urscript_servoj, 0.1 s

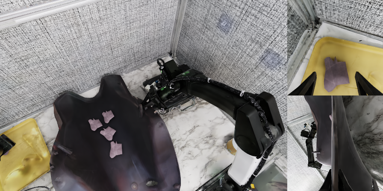R joints 2 111 85 -43 -61 47, 414 -148 179, 16 87 -47, -47 -35 -81, 11. L joints 13 150 126 -25 -6 -6, 634 463 46, 62 24 -75, 35 -94 -1, 66. Camera 152 -2 752, 46 -27 -85, -51 -86 -1
servoj([0.0340, 1.9348, 1.4748, -0.7450, -1.0592, 0.8255]) # right
rq_move(225) # right
servoj([0.2353, 2.6136, 2.2057, -0.4338, -0.0982, -0.1041]) # left
rq_move(70) # left

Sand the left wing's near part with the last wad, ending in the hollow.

rq_move(252) # right
servoj([0.2347, 2.6240, 2.2121, -0.4241, -0.0911, -0.1031]) # left
rq_move(69) # left
